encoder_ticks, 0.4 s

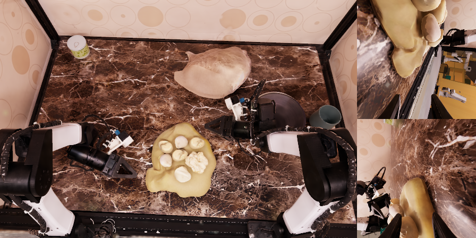R joints 14 105 40 18 -54 36, 337 -110 58, 26 86 -43, 8 -46 -88, 44. L joints -4 109 47 -62 60 41, 180 152 63, -31 -86 -42, -19 -37 91, 42. Camera -2 8 866, 42 -1 -91, -1 -100 0
2212,3246,2503,2254,1433,2459,44,2005,3283,2581,1339,2730,2510,42

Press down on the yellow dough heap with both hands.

2198,3160,2511,2034,1432,2309,38,1941,3176,2541,1474,2715,2324,38
